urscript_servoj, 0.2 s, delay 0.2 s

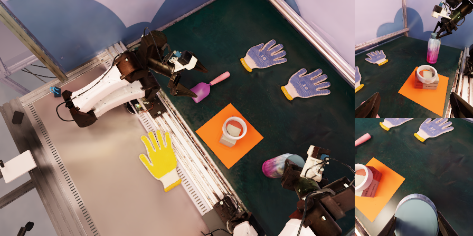R joints 2 53 49 -50 -27 -31, 240 -227 189, 52 46 -72, 65 -76 -2, 51. L joints -2 9 24 -31 52 13, 140 162 228, 54 -82 -18, -84 -55 0, 98. Camera -103 -73 898, 16 24 -96, 83 -56 0
servoj([0.0368, 0.9201, 0.8498, -0.8795, -0.4691, -0.5344]) # right
rq_move(123) # right
servoj([-0.0336, 0.1654, 0.4243, -0.5461, 0.9107, 0.2221]) # left
rq_move(1) # left

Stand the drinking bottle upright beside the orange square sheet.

servoj([0.0288, 0.9190, 0.8287, -0.8558, -0.4755, -0.5492]) # right
rq_move(228) # right
servoj([-0.0336, 0.1652, 0.4243, -0.5425, 0.9107, 0.2221]) # left
rq_move(0) # left
